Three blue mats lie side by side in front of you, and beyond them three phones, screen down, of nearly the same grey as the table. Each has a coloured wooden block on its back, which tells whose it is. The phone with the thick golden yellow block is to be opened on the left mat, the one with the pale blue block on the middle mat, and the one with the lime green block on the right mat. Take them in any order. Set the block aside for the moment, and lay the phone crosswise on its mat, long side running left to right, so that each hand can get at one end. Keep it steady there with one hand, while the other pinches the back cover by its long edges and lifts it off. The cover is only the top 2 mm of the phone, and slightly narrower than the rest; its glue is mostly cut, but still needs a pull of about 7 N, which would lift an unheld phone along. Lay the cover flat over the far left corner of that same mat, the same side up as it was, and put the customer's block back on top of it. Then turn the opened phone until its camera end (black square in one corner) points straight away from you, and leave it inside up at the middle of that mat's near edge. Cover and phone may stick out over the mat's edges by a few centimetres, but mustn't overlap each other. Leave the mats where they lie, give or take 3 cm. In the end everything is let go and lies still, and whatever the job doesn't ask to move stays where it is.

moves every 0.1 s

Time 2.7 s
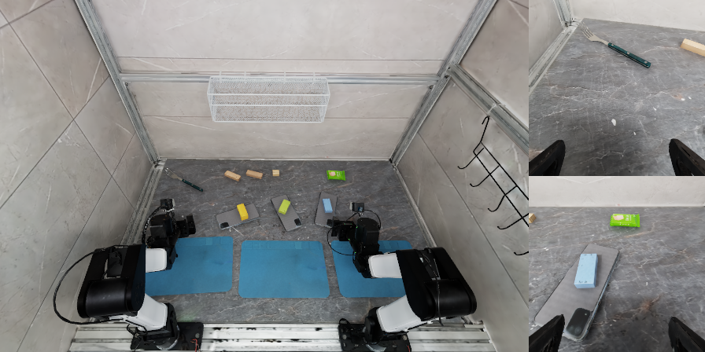C549 R577707378501544590600500499093 L419708379493550586599495511092

R487500504495503500463
R473500508490505501463
R463498512487508501480
R464496513486511502500
R470504509482514501500
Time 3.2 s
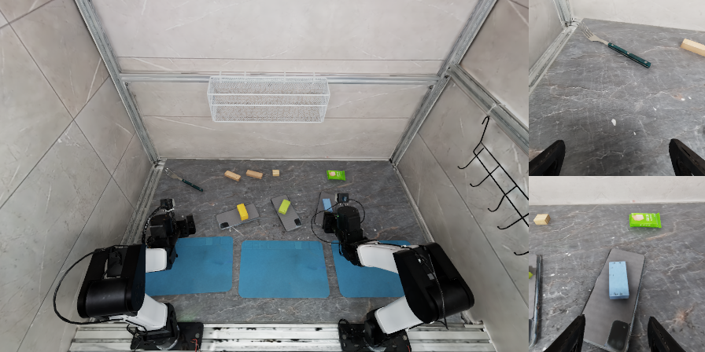C549 R563703383501552585600502498056 L419708379493550586599495511092

R473514505479515500500
R473519503478515500500
R473519501478515500500
R473517500479515500500
R472514500480514500500
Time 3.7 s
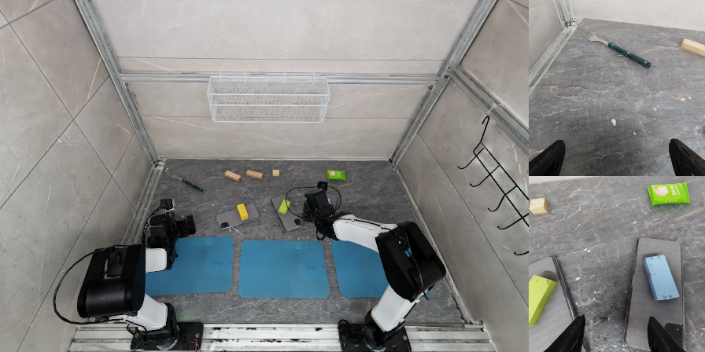C549 R547706389508570571599504486056 L419708379493550586599495511092

R472514500480514501500
R472514499480514501500
R472514498479513500500
R471513497479512500500
R483512492483509499500
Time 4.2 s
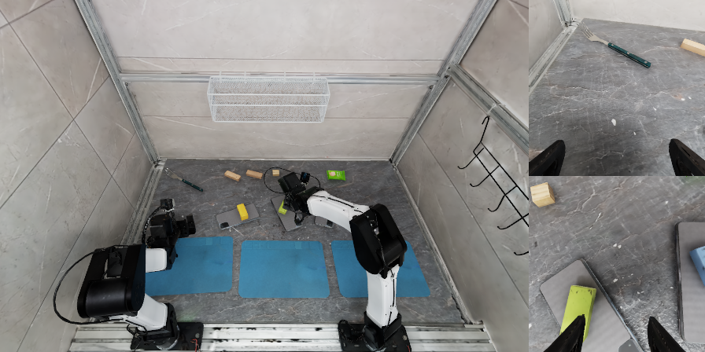C549 R531707395511582556596505473056 L419708379493550586599495511092

R486513489484509500500
R488513487484508500500
R482512493485507500500
R486510491488505499500
R490511488488504499500
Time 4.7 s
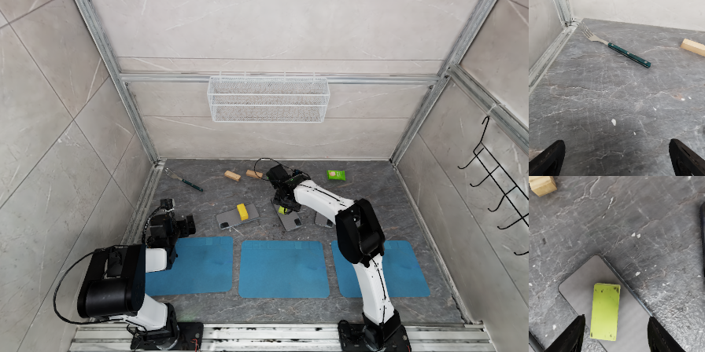C549 R524709397512589544594505465056 L419708379493550586599495511092

R493510488489504499500
R492509492490503499500
R492509492491503499500
R493509491491502498500
R494509490492502498500
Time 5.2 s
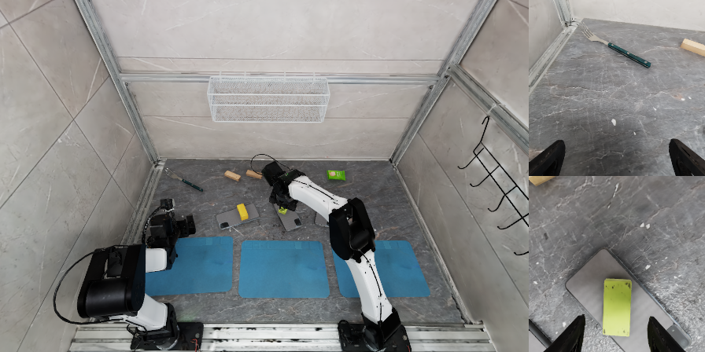C549 R520710397511592538592504462056 L419708379493550586599495511092

R493509491492502498500
R494509491492502498500
R497508491493501498500
R500508489494501497500
R502507489495501497500
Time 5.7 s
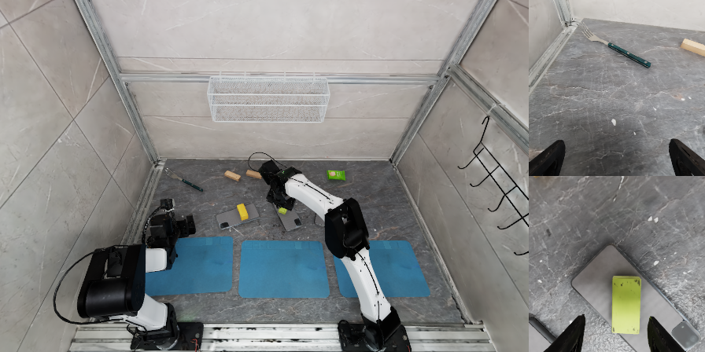C549 R518710397511593534591504460056 L419708379493550586599495511092

R502507490495500497500
R501506491496500497500
R501506492496500497500
R501505493497500498500
R501504496
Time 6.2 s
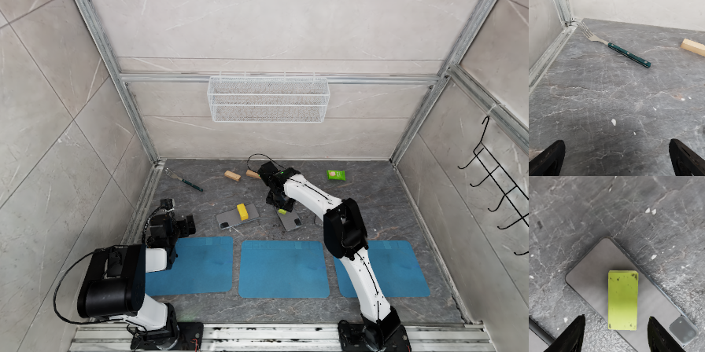C549 R518711396513594532592501460056 L419708379493550586599495511092

R501502498
R501501499
hold
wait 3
R504503505
R506506509500501500500
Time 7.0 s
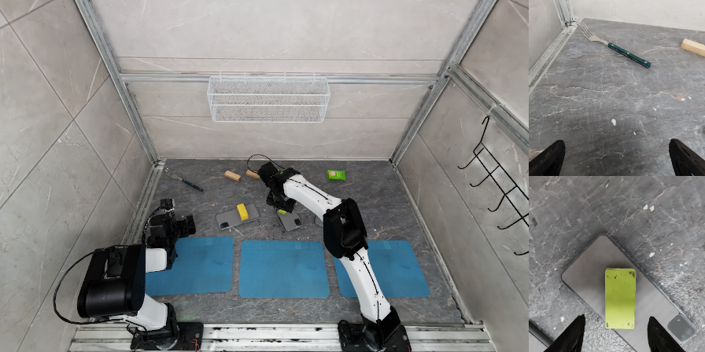C549 R518712395513594531591500460056 L419708379493550586599495511092

R508508511
R507506511
R506505509
R505504508
R503506507
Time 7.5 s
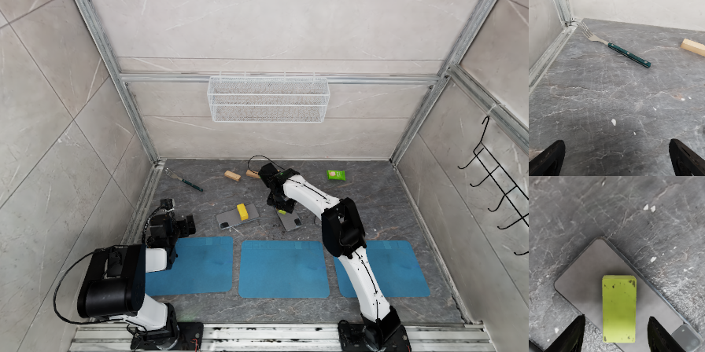C549 R519715396514594530591500459056 L419708379493550586599495511092

R503508506
R504510504
R505511502
R505510502
R505509502
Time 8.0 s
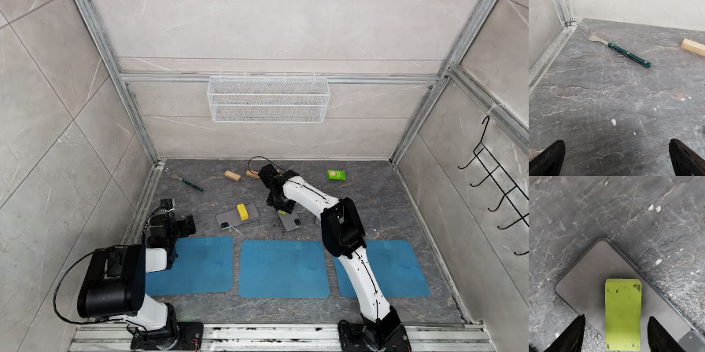C549 R519716397513594531591501459056 L419708379493550586599495511092

R505507502
R505506502
R505505502
R505505502
R505504501
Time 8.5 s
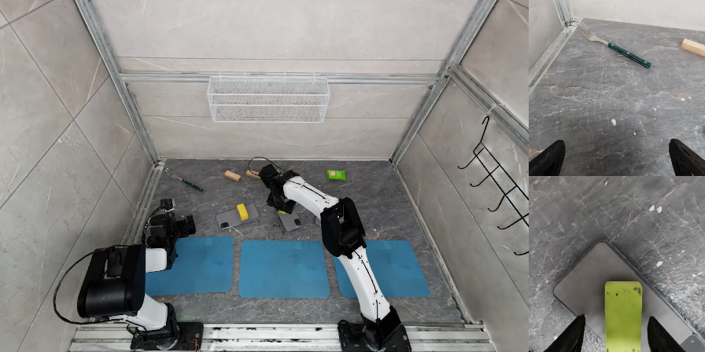C549 R519717397513594531591501459056 L419708379493550586599495511092

R504504501
R502502500
hold
hold
hold
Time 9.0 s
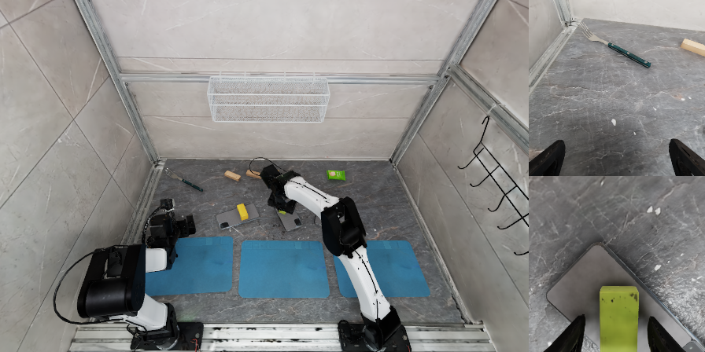C549 R520718398513594531591500459056 L419708379493550586599495511092

hold
R499499499500500500462 L514498501499499503500
R499499500501500500462 L527496502497498505500
R499499500501500500480 L538494503497497505500
R500499500500501500490 L536489505498494503500
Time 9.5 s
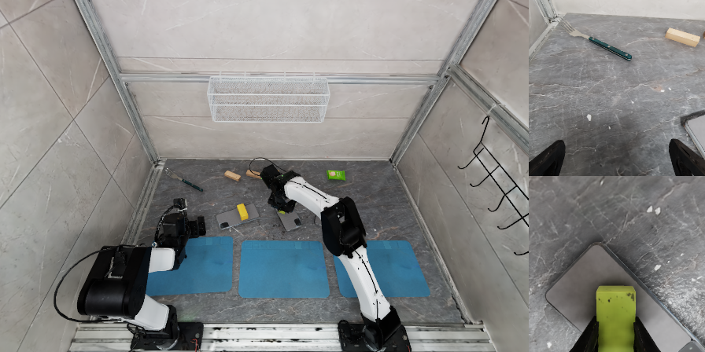C549 R520718398513594531591500459029 L430709379495553585600499507092

R500499500500501500490 L530488505499491501500
R500499500501501500490 L528490504498490500500
R500485500 L529493503497489500500
R501471500 L529495502497489500500
R511464498500502500490 L530499502496490500500
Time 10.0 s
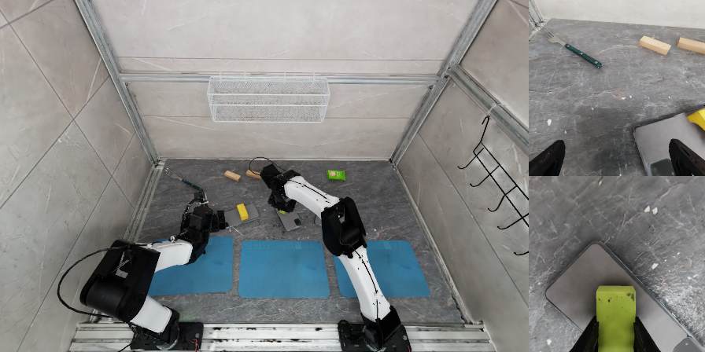C549 R520716397514594530591500459029 L447704382492554584599499510092

R521459497501504500490 L529503500495490501500
R533465493501505500490 L529503500495490501500
R542465492502507501490 L530501500495490501500
R545468492503508501490 L529501500495490501500
R542472495505507502490 L529501500495490502500
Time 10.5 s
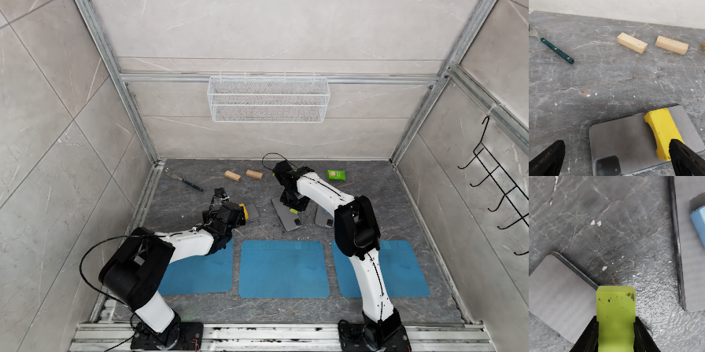C549 R534711393518595525588496452029 L465703384490558581599497515092

R539476496505506502490 L529503499495490502500
R539478496505506502490 L529503498494490503500
R538478498506506502490 L528504497494491503500
R539477498506506502490 L528503497495491503500
R538477498506505502490 L527504496495491504500
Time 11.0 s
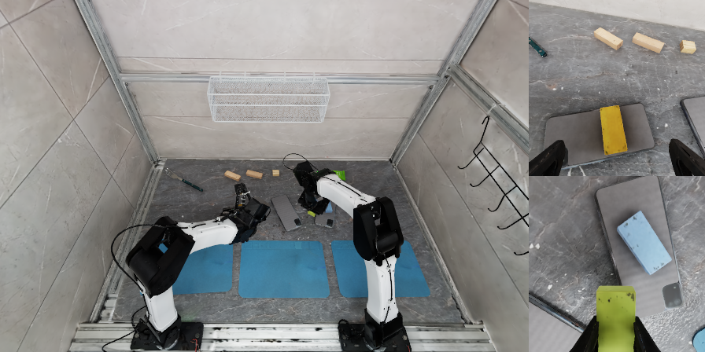C549 R551709389521595523583496444029 L482702385487561578598495520092

R539478498506505502490 L528504497495491504500
R539479497505505502490 L528504497494492505500
R539480497505505502490 L527503496494492505500
R538480497505505502490 L526503496494492505500
R538481496505504502490 L525504495495492506500
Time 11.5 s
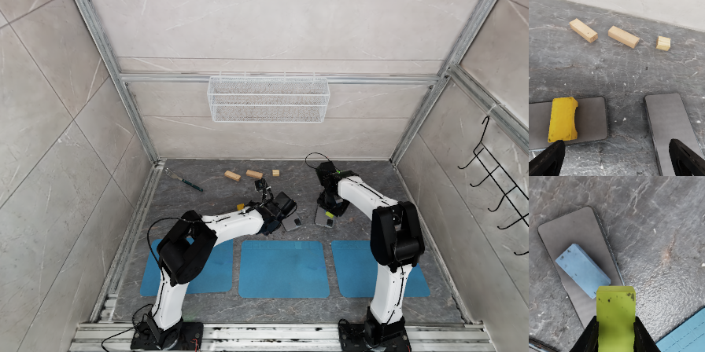C549 R568707386523595522577497436029 L500700387486565574597493525092

R538484495505504501490 L525505495495492506500
R538486495505504501490 L525506494495493507500
R536494496504504501490 L524511494494493507500
R535500497504504501490 L522515494494493508500
R529509499505503501490 L514521494495494508500
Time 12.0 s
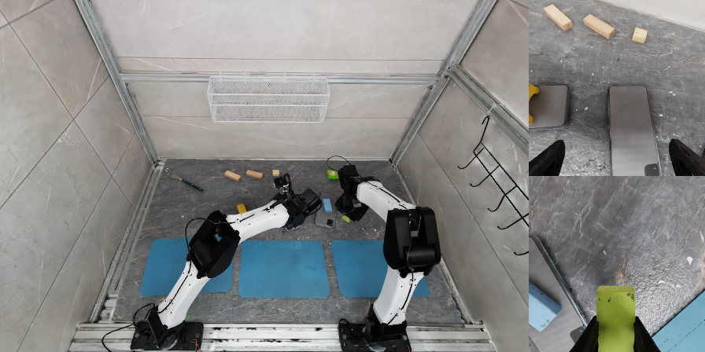C549 R584710381525595519571496429029 L517701389484569571595492529092

R525516500505502501490 L507525493495495509500
R514518505506500501490 L499523492496495509500
R507515510507499501490 L497517494497496508500
R502514512507499501490 L496512495498497507500
R500509511506499501490 L494508495499498507500
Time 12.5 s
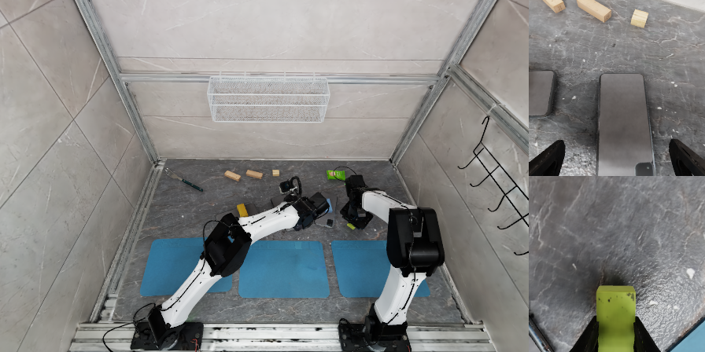C549 R589718380524595521569498428029 L521707388481571568594495533092

R500506509504499500490 L497511496499498507500
R501502508 L499514496499498507500
R501501507 L501516496499498507500
R501501505 L499517495498498507500
R501502503 L497514495499498507500
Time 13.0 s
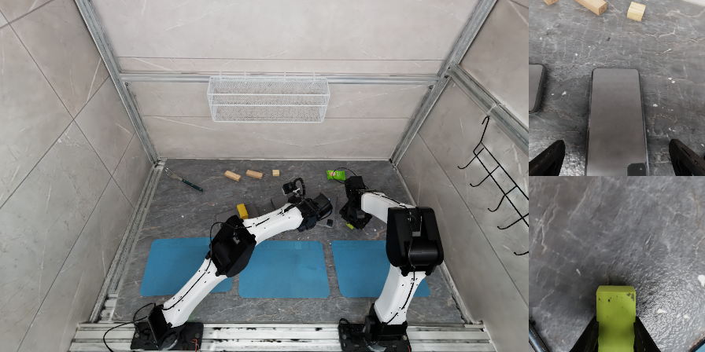C549 R589720381524594524570500428029 L524710388480571567594494534092

R501502502 L497512495499498507500
R501502502 L497512495499498507500
R501502502 L497512495499499507500
R501501502 L494511495499499507500
R501501502 L492509495499499507500
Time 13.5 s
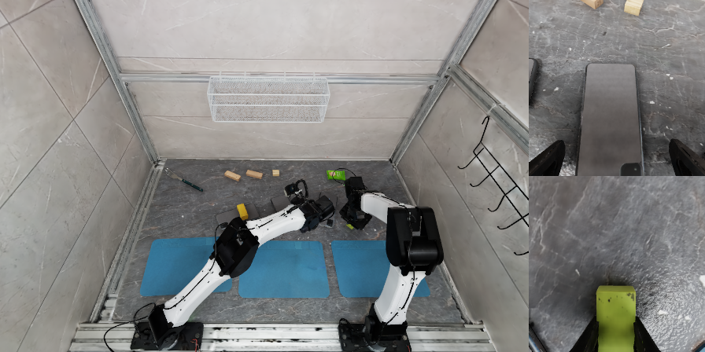C549 R589720381524594524570500428029 L526712388480572567594494534092

R501500502 L491508496499499507500
R501500502 L491508496499499507500
L492508496499499507500
L492507496499499506500
L494504497500499505500
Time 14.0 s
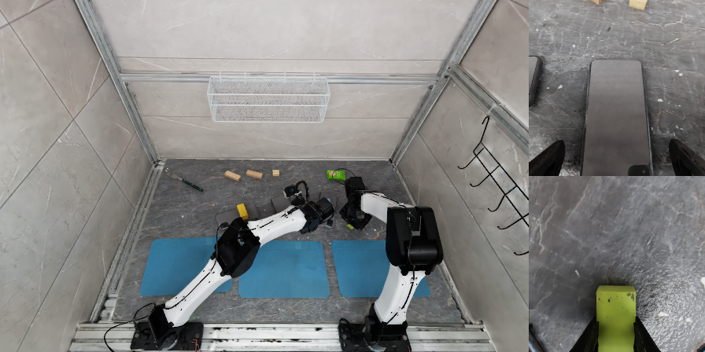C549 R589721381524594524570500429029 L525714387477572566594499534092

L497499499501499503500
L498498500
hold
hold
hold
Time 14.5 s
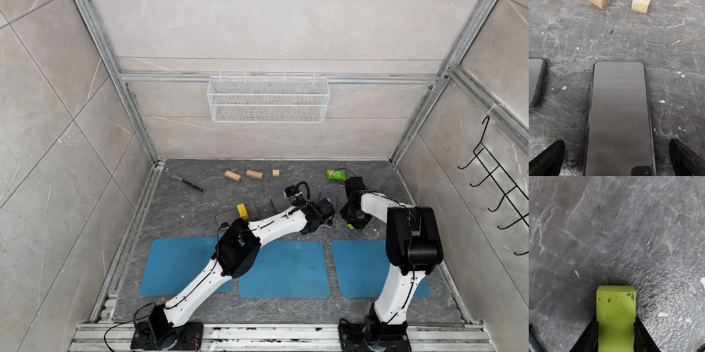C549 R590721381524594524570500429029 L524714387475571566594500535092

hold
L500506503499501500500
L500511505
L500512504499502500500
L500515504
L500516503
L501514503
L501514503
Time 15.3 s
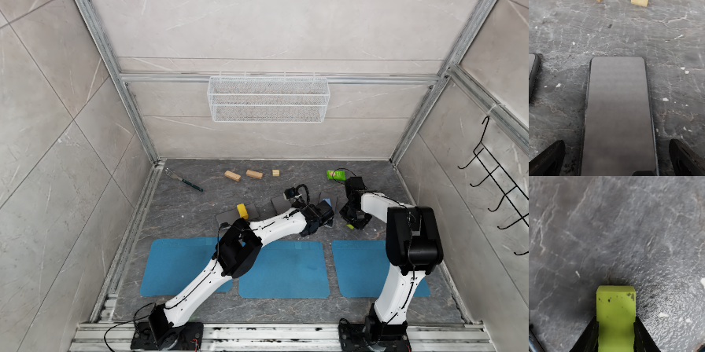C549 R589720382524594524570500429029 L525717387476570567594499535092

L500516502
L499515502
L500514502
L500512502
L500510502
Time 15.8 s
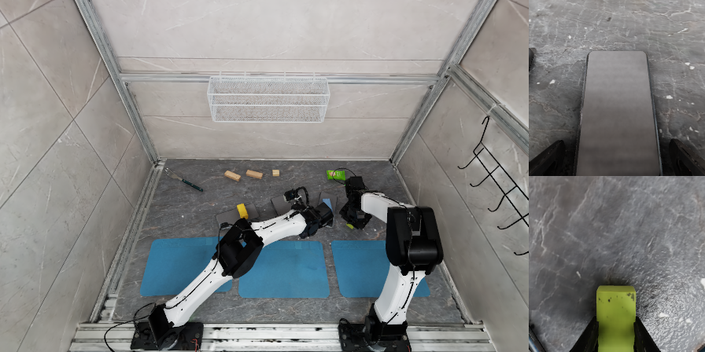C549 R589720382524594524570500429029 L525720387476570567594499535092

L499509502
L499508502
L499508502
L498507501
L498507501
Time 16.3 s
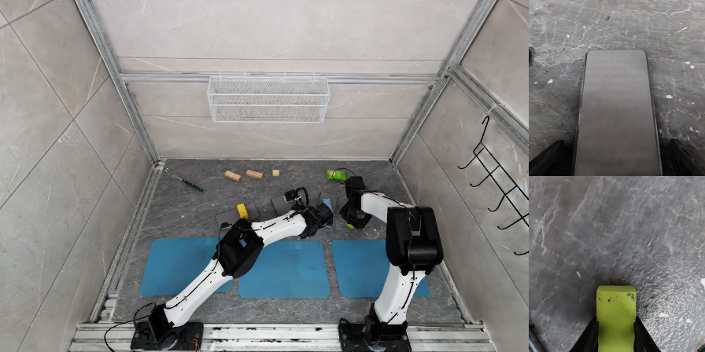C549 R589720382524594524570500429029 L525720388476570567594499534092

L499506501
L501503501
L501503501
L501502500
L500502500
L500502500
L500502500
L500502500
L500502500
L501502500
L500502500
L500502500
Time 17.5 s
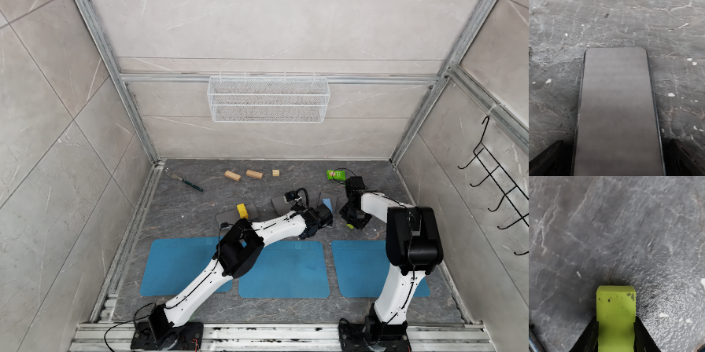C549 R589720382524594524570500429030 L525721388476570567594500533092

L500501500499500499464
L500500500499500499464
L501500499499500499479
L500500499499500499480
L500500499499500499480
hold
L500488499
L500476499
L500477499
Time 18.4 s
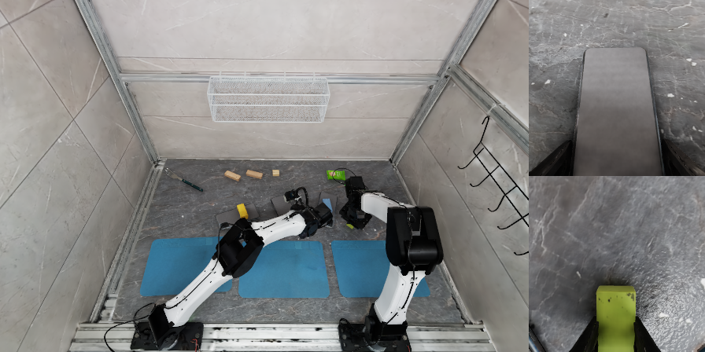C549 R589720382524594524570500429030 L525721388477572566594500533077

L501478499
L500480499
L501480499
L502480500503499500490
L502480500503499500490
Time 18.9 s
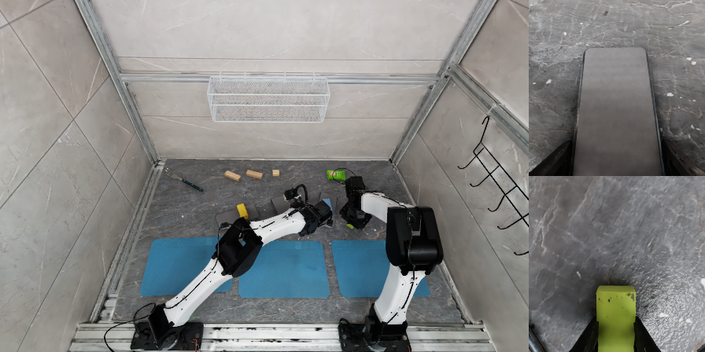C549 R589720382524594524570500429030 L525720387478574564595501532077

L501481501504499500490
L500484502505499501490
L499486504506499501490
L499486505506498500490
L499486506506498500490
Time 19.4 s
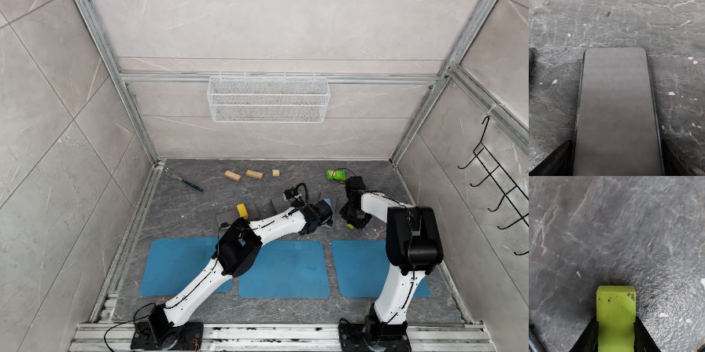C549 R589720382524594524570500429030 L524719387476574563594502533077

L500487505505499499490
L501489504504499499490
L501492503
L502493502
L502493501
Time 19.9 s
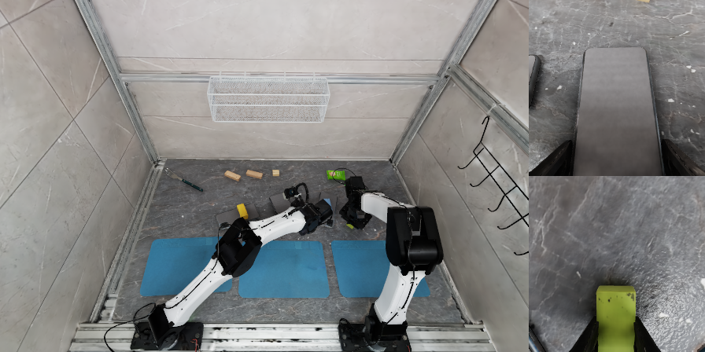C549 R589720382524594524570500429030 L523717388475571565594502534077

L503494501
L502495500
L502495500
L501495500
L501497500
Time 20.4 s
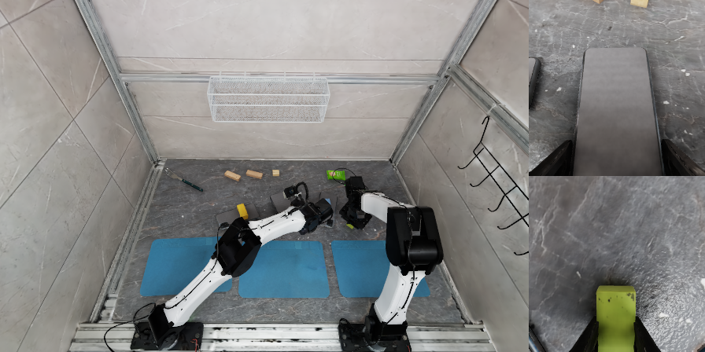C549 R589720382524594524570500429030 L524716388476571566594500534077

hold
L500503499
L500503499
L500503499
L500503499
L500503499
L500503499
L500503499
L500503499
R500500500500500500540 L506491493499506501490
R500499500500500500540 L512480487500512501490
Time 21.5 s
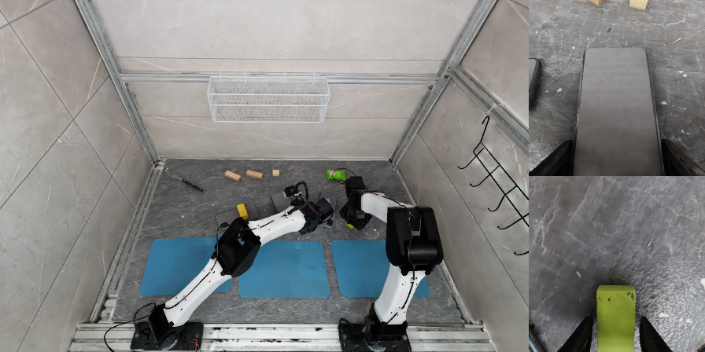C549 R589720382524594524570500429055 L524715388477571566594500533077

R500499500500500500540 L519471481500518501490
R500499500500500500525 L525464478500523499490
R500487499500500500518 L531469477500526498490
R500475499500500500506 L533480477499528498490
R503468492499503501500 L534495476499529499490
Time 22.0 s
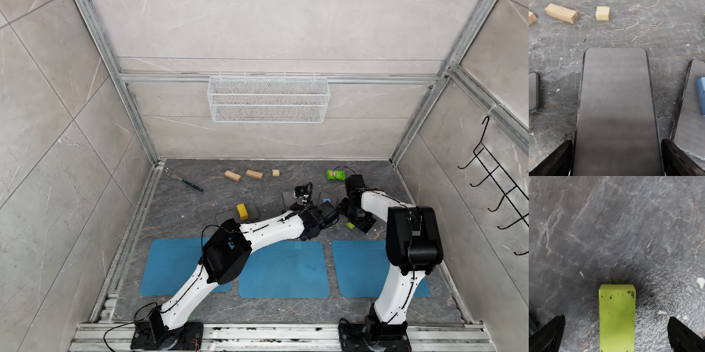C549 R589718382524594523570500429092 L531703379494570571600501508077

R507464484498506502500 L536505476498531500490
R512470471497511504500 L537508475498531499490
R516478463496515506500 L540503475499532497490
R517488457495517507500 L542498476500532495490
R515496453494517507500 L544493476500532494490
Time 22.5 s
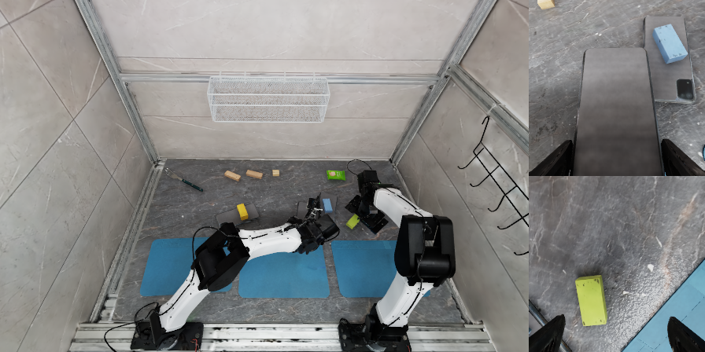C549 R596709374523596518559501419092 L540708368513573567596506474077

R514502451493517508500 L545491476501532493490
R513503452494517508500 L545492474500533493490
R513503454495518508500 L544494472500533494490
R512503454496518508500 L544493472500533493490
R512503455497517509500 L544492471500534493490
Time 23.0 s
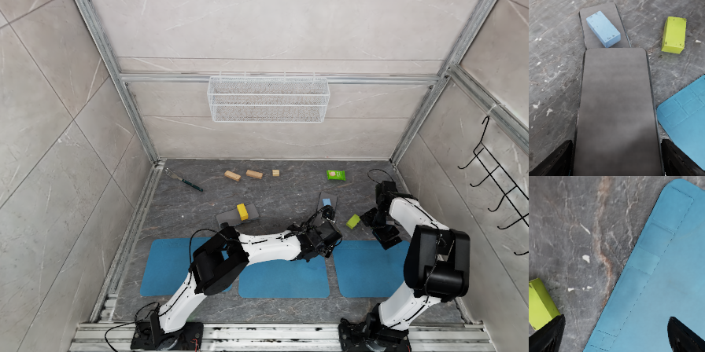C549 R603710359517598507539500408092 L550709359534574557583505444077

R512503455497517509500 L544491470500534492490
R511503455497517509500 L545489469500534492490
R510503456497516509500 L546488468500534491490
R505504463497513508500 L546490467500535491490
R502504470497510507500 L547490467500535491490
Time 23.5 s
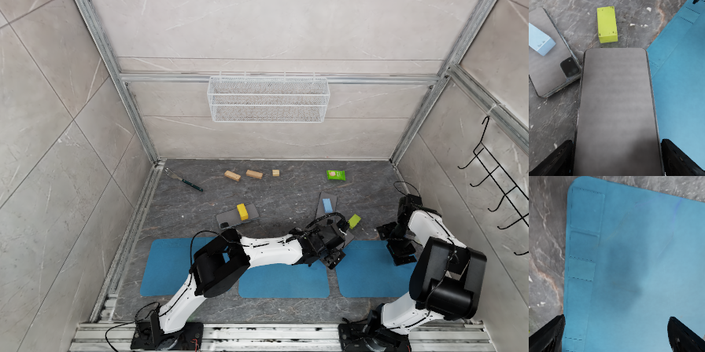C549 R611711345509600503518501402092 L559710349550576541560504420077

R498504477498507506500 L548491467500535491490
R497504479498505505500 L550492468500536490490
R497502481498505504500 L549500466499536492490
R497502484499504503500 L546511463498536494490
R498503482499504504500 L541522463498535496490
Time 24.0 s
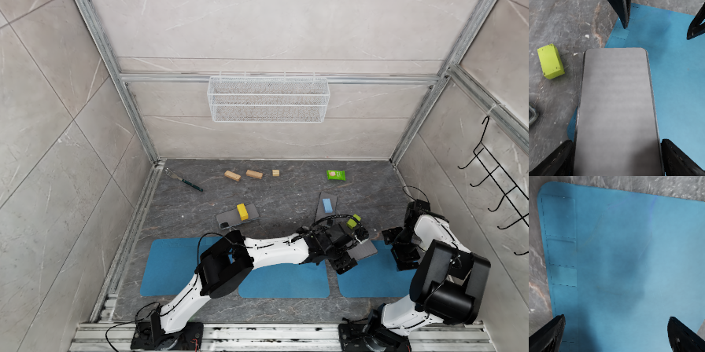C549 R612711341506600502512502401092 L572706341564573523530503405077

R498504480498505504500 L535527464497532496490
R498503482498504504500 L529526468497528496490
R498503482498504504500 L523524475497521495490
R497503482499504504500 L520520481497516494490
R497504481498503504500 L518516485497513493490
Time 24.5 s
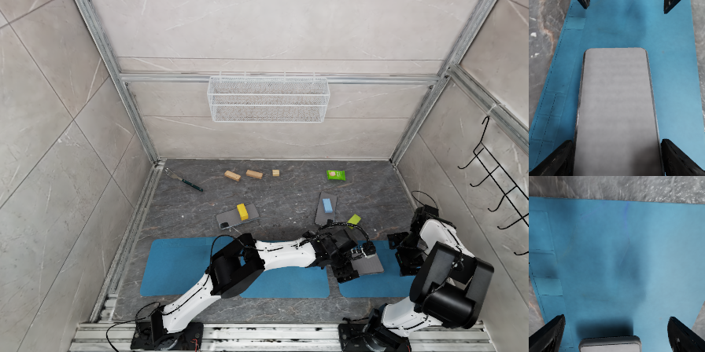C549 R615712337503600502504502400092 L576715334565576509511502401077

R496503483498502503500 L518514487497511493490
R495503485498501503500 L519513488497511492490
R495503485498501503500 L519512489497510492490
R495503486499501503500 L520512488497510491490
R494503487499500503500 L519511489497509491490
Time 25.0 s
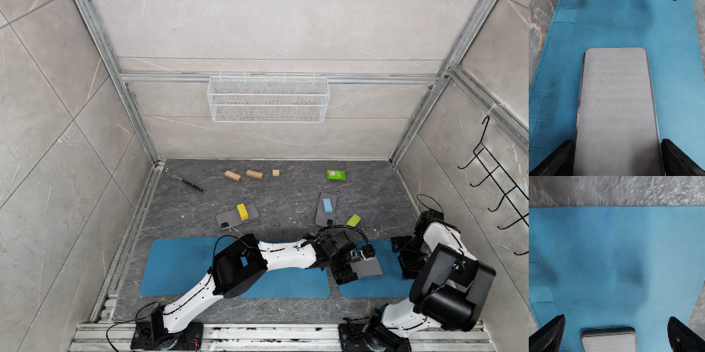C549 R616713334502600502500502400092 L577718334565576508509502400077

R493502490499499503500 L518512489497509491490
R493502492499498502500 L516512489497509492490
R493501492499498502500 L515511488497509493490
R493501492 L514511488497509493490
R494501493 L514511488496509493490
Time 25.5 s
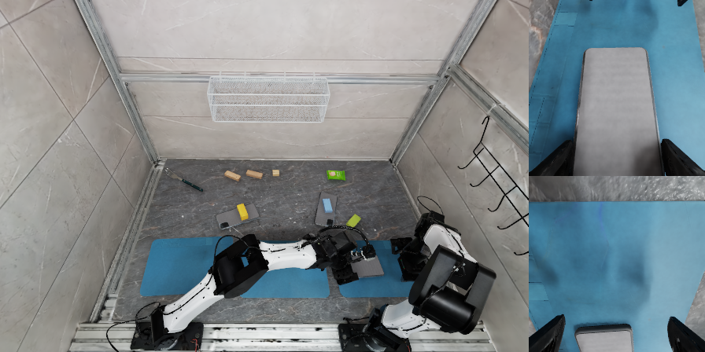C549 R615713333501600502500502400092 L578719334566575508508503400077

R496501495 L514511488496509493490
R497501497 L512509489496508494490
R498501498 L509507490497506496490
L505504491497505498490
L504504491498504499490
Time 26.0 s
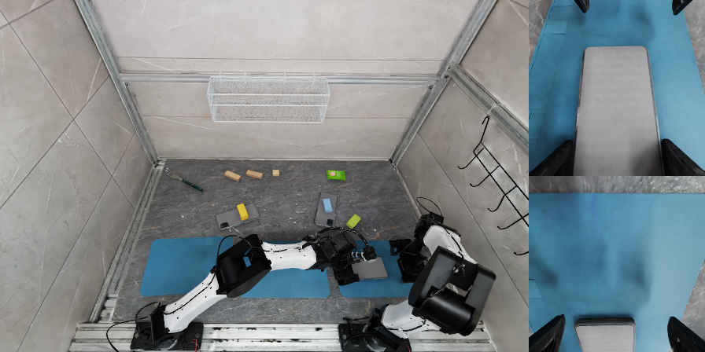C549 R614713332500600501501501400092 L580720333570571503503501400077

L503504492498503499490
L503503493
L502503494
L501504495
L501504495
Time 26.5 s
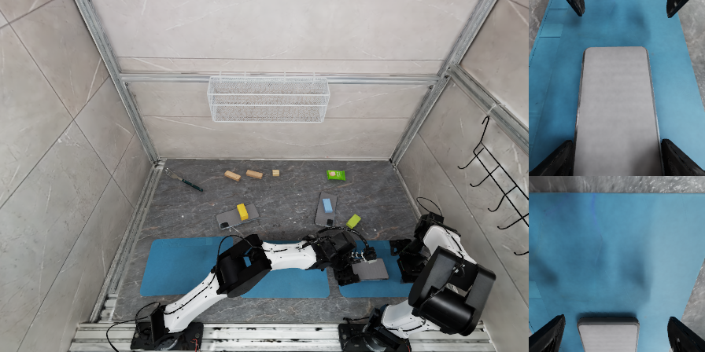C549 R614713332500600501501501400092 L581720333571570501501501400077

L501503495
L501503495
L501504496
L500503496
L500503496
L500503497
L500503497
L500503497
L500503497
L499503497
L499503497
L499503497
L499503497
R488502502 L499502497
R477503504 L499501497
R477503504500500500500 L499501497
R479502506 L499501497
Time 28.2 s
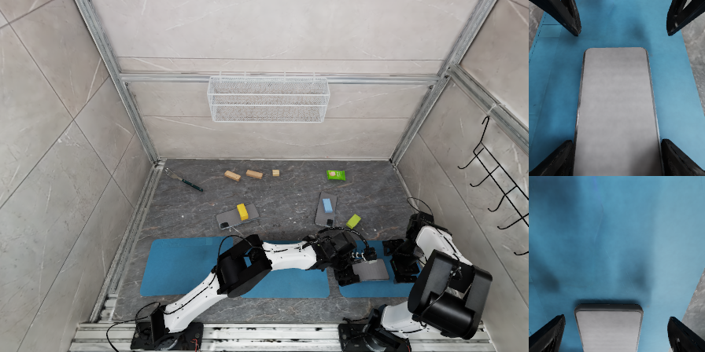C549 R608714332499600500503500400092 L581720332571570501501500400077

R483503506 L499501498
R482503506500501500500 L499501498
R485503505 L499501498
R489502505 L499501498
R493504503 L498501498
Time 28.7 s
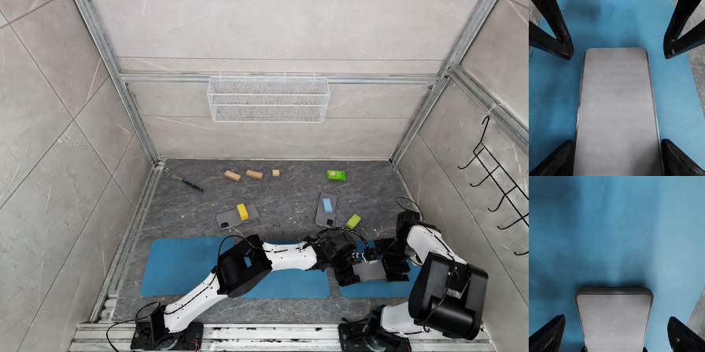C549 R602715333499600499504499400092 L581720332571570501501500400077

R497507503 L498501499
R499509503 L498501499
R500508504 L498501499
R500507504 L498501499
R500508503 L498501499
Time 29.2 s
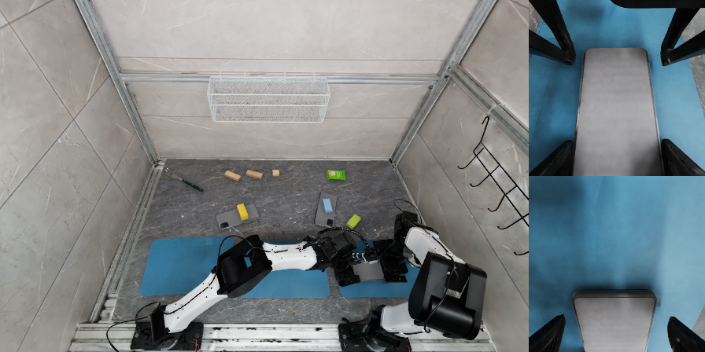C549 R602717333499600501502501400092 L581720332571570501501501400077

R499507502 L498501499
R499506502
R499505502 L498501499
R499504502
R499504502 L498501499
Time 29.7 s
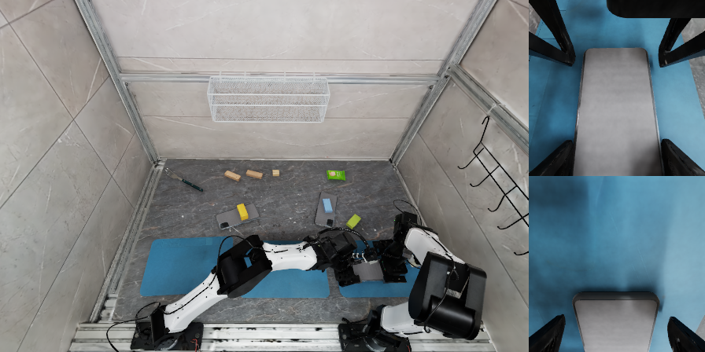C549 R602718333500600501502501400092 L581720332571570501501501400077

R499504502
R499504501
R500502501
hold
hold
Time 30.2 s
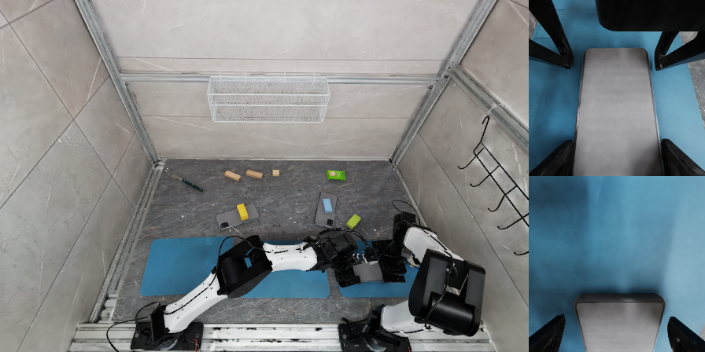C549 R601719334499600500502500400092 L581720332571570501502500400077

L498500501
L498501501
L498500501
R500501499 L498500501
R500501498
R500501498
R500501498
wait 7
